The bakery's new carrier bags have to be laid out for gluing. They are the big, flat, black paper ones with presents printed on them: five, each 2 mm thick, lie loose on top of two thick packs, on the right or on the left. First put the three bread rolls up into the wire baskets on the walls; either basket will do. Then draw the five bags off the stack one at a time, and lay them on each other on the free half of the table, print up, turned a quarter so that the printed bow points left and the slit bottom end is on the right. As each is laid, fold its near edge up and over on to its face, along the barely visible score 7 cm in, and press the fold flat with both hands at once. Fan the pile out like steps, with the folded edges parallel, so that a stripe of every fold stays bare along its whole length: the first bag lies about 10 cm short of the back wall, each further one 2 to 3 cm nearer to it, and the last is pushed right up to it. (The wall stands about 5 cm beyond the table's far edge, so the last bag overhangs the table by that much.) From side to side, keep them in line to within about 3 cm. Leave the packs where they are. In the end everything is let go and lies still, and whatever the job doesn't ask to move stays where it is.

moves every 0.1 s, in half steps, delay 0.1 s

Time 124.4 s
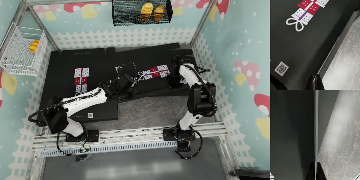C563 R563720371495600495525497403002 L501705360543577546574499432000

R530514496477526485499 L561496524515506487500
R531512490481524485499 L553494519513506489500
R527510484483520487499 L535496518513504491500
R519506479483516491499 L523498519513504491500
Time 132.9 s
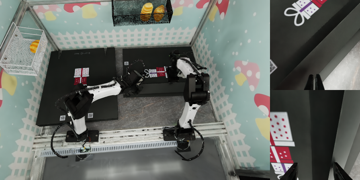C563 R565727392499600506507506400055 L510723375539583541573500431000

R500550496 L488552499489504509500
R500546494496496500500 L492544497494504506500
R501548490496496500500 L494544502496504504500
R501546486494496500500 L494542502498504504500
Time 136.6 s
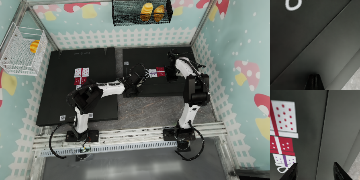C563 R558722391496599510519510402055 L508737376534588534571500430000

R426462467513464515500 L513376513508500493500
R437466476513470513500 L519374519511500489500
R433460484517468515500 L503366516513496487500
R431458486519468515500 L483366509511494489500
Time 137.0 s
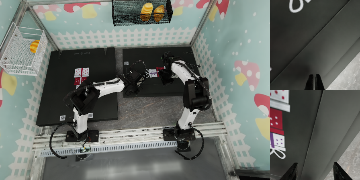C563 R550722385492599508532510406055 L508730376533588533571500430000

R431458484519468517500 L472366504509492491500
R427458483521466517500 L456378501511488489500
R429460485521468517500 L442394498513486489500
R427460485521468517500 L424414493511484491500
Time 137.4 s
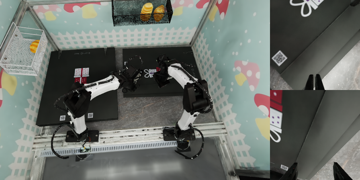C563 R541721380486599509546515413055 L502718376533588535573500432000

R446460495517476515500 L442438494508486495500
R444460494517476517500 L442448494508486495500
R440460492519474517500 L440448492508484493500
R431458486519470519500 L421444489508482493500
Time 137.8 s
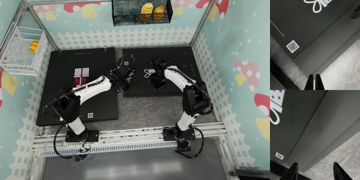C563 R533721377480598510557519420055 L491714373531588536577499436000

R442458490517476517500 L444440498511484491500
R442456492517476519500 L446438499513486491500
R440458490519474519500 L442446494510486493500
R431458484519468519500 L423450487508482495500
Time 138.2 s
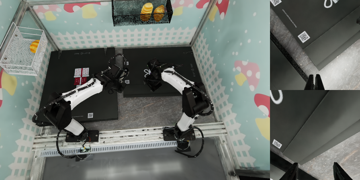C563 R525720374475596510566524429055 L480711372529587539581499442000

R441458488517474519500 L442450494508486495500
R440456490517474519500 L444448494510486495500
R439456490517474521500 L438452492510488497500
R429456485519470521500 L419454487508484497500
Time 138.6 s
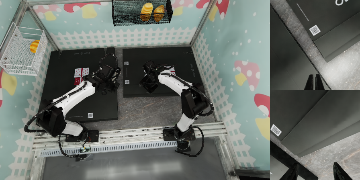C563 R517720370470595509574528439055 L470708370526587542586499449000

R439456488517476519500 L440456490508490497500
R439456488517474519500 L445454488508492497500
R437458488517472521500 L443460486508492497500
R427458483517468523500 L423458481508488497500
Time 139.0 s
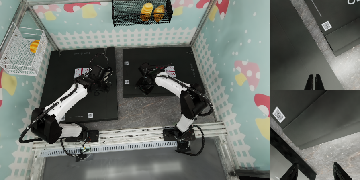C563 R509719367465593507580534451055 L457705368522587544590500456000

R439458490515474521500 L445460484508492497500
R437460490513474521500 L449458485508494497500
R433462490513472521500 L443462484506494496500
R421462487515468521500 L425460481506490496500
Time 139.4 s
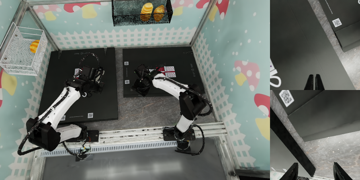C563 R502719363461592505584538461055 L447703366519587546593500462000

R432462492513474521500 L447462485508494497500
R430460496515474521500 L453462483508496499500
R426456495515472523500 L447466483508496499500
R414456493514468525500 L427462481508492499500
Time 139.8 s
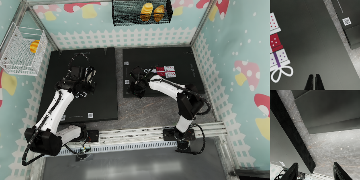C563 R495719359457590502587542473055 L436700365516587548595499469000

R426458495513474523500 L449464485508496499500
R426458493513474523500 L453464483508498499500
R424458491513472523500 L449460485508498499500
R413456488514466525500 L431452484512494499500
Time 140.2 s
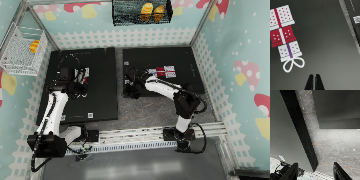C563 R487719356454589499588545485055 L425699362513587547597499477000

R426458491513472523500 L454450491514498501500
R430470494513474523500 L486448499516506501500
R436480496511478523500 L508450506516510501500
R432486498511478523500 L509452509516508501500
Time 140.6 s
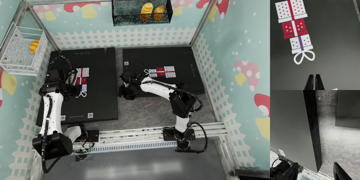C563 R480720353451587495587549498055 L416699359510588546598498482000

R438478498509482523500 L509454511516506501500
R450476505509488521500 L507454510516504501500
R457474511509492521500 L503460510516502501500
R461478512509494519500 L504474506510502501500
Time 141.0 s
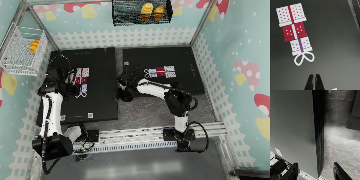C563 R476724351450586492586550504055 L417695360511586550598499480000

R465484510507494516500 L504492502
R470488506505494516500
R472490504505494514500
R474492502503496514500
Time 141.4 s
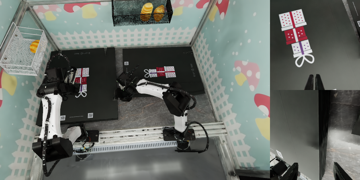C563 R474725352448585493585552505055 L417693360511584552598500479000

R474490502503496514500
R476486502503496514500
R478480503503496514500
R478476503503496512500
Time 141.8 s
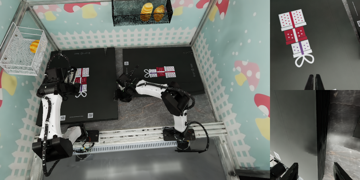C563 R473727352448585494585552506055 L417693360511584552598500479000

R478474503503496512500
R478474503503496512500
R480474503503496512500
R480476505503496512500
R484478503501498510500
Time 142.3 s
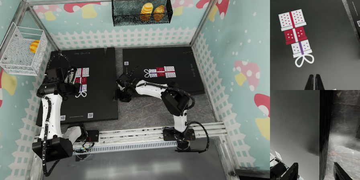C563 R472727352447584493584554507055 L417693360512584552598500479000

R488480503502498506500
R492484503
R494486504
R498492502
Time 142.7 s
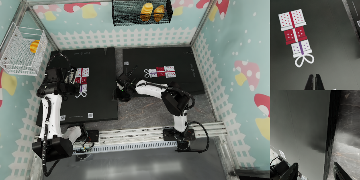C563 R470725352444583493582556508055 L417693360512584552598500479000

R500496500
R500496500
hold
hold
hold
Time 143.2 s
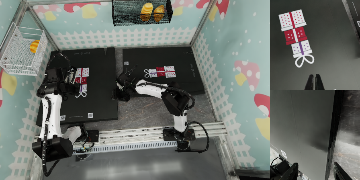C563 R470725353444582493582557508055 L417693360511584553598500479000

hold
hold
hold
hold
hold
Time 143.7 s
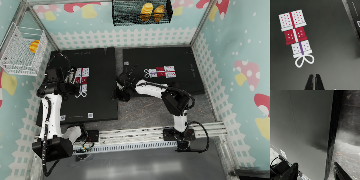C563 R470725352444583493582556508055 L417693360511584553598500479000

R502514502
R504528504
R504542504
R506558502
R508568501
R508572501496502494500
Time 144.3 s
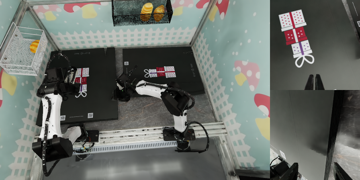C563 R470727353443582494581558509055 L417693360511584553598500479000

R512588499499502488500
R516602499499502484500
R518592497499502484500
R530572494501502486500
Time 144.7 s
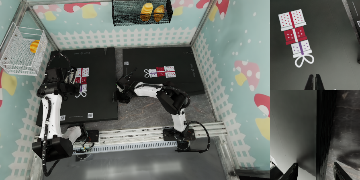C563 R469733353444582494582557509055 L417693360512584552598500479000

R553570483497504482500
R568570478495504480500
R582568473494504476500
R590566468492504471500
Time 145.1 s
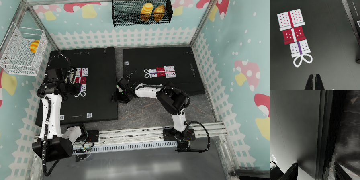C563 R468734353439579496579561512055 L417693360512584552598500479000

R596566464490504469500
R600564464490504469500
R602564466488504469500
R602560472488506469500
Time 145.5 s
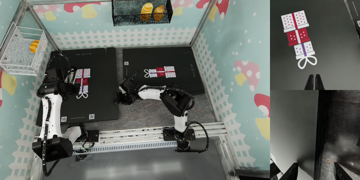C563 R474734350440580496579560513056 L417693360512584552598500479000

R598558478488506469500
R597552482490506469500
R597548484490504469500
R585516483490504473500
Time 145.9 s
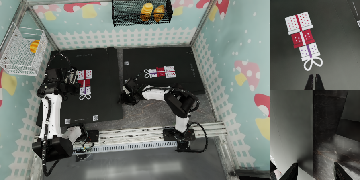C563 R481734350442581496580558512056 L417693360512584552598500479000

R569484482489504477500
R557458484491504483500
R539436488495504492500
R526422508498504502500
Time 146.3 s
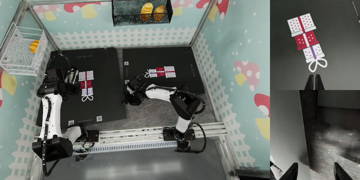C563 R488730348448585494585552510056 L417693360512584552598500479000

R519422517498502506500
R513452543493502512500
R506478561491500517500
R500500570491498521500
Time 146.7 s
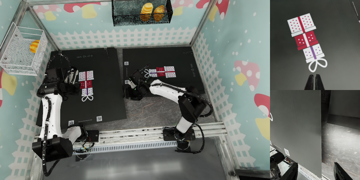C563 R489717353443582496582557509056 L417693360512584552598500479000

R493516576489494523500
R485520577490492527500
R479510579492492532500
R477504583496492534500
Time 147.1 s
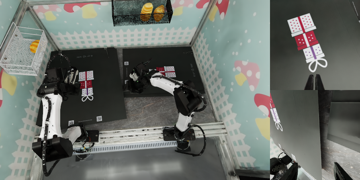C563 R489718366435576493575565506056 L417693360511584552598500479000

R477500583496492536500
R479502581496492534500
R481506581494494534500
R481506583494494534500
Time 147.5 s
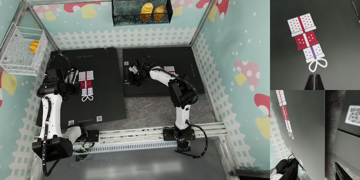C563 R486717382423564492563577505056 L417693360511584552598500479000

R483506581494494534500
R483508581494494536500
R485510577494494534500
R486512569494494532500
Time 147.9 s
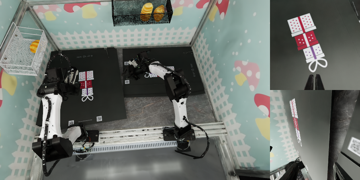C563 R484717395416553491553585505056 L417693360511584552598500479000

R491512552492494526500
R492522532491496519500
R493532520491496515500
R493540516491498511500
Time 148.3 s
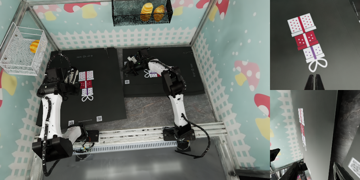C563 R481718403411543490543590506056 L417693360511584552598500479000

R495536514491498509500
R497534508492498507500
R500530506494498506500
R500532504494500506500
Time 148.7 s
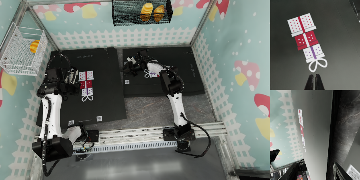C563 R480722405410541488541591505056 L417693360511584552598500479000

R500536502494500504500
R500540500494500504500
R500546498492500501500
R502544496490500501500
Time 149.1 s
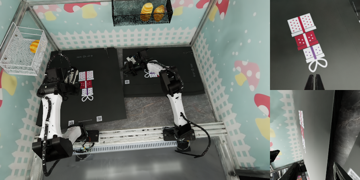C563 R479722406409540489539592507056 L417693360511584552598500479000

R504544494490500501500
R506538492490500501500
R506536492490500501500
R507538490488498499500
